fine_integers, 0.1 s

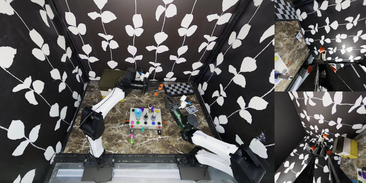R 295 -119 325, 82 47 32, 38 -3 -93, 33. L 360 -57 345, 1 -98 -18, -14 -18 97, 16. Camera -118 68 886, 63 -1 -77, 0 -100 1
29452,-11945,32526,-12073,5383,-10873,3314,36014,-5693,34515,17447,-1183,1166,1636

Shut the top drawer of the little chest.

28382,-11841,28833,-14665,5030,-12034,3358,36021,-5696,34535,17444,-1186,1170,560
